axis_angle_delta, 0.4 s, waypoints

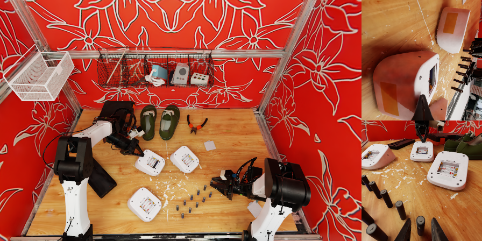R 257 -199 37, 33 91 -24, 94 -34 0, 25. L 387 144 67, -14 -70 -70, -31 -64 71, 0. Camera -110 -45 873, 67 0 -75, 0 -100 0

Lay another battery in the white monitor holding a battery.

right position: 0.0 0.0 -0.1; rotation: 0.46 0.88 -0.13 0.1; gripper: 2.2
left position: -0.7 0.8 -1.6; rotation: 0.92 0.38 -0.11 3.8
